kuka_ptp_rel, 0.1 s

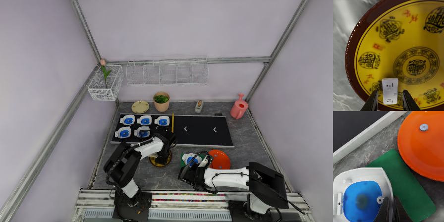R joints 74 102 54 -40 45 108, 193 -61 48, 68 -18 -71, -47 -85 -24, 8. L joints -33 93 52 -49 0 -111, 217 163 31, -2 0 -100, 98 -20 -1, 32. Camera -100 89 894, 64 8 -76, 9 -100 -3

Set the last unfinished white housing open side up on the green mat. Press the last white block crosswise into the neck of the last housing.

R: PTP_REL {A1 -0.04, A2 0.79, A3 -0.60, A4 1.45, A5 -0.11, A6 -0.01}
R: GRIP(0.0)
L: PTP_REL {A1 -0.04, A2 0.14, A3 0.10, A4 -0.10, A5 -0.03, A6 -0.05}
L: GRIP(32.8)
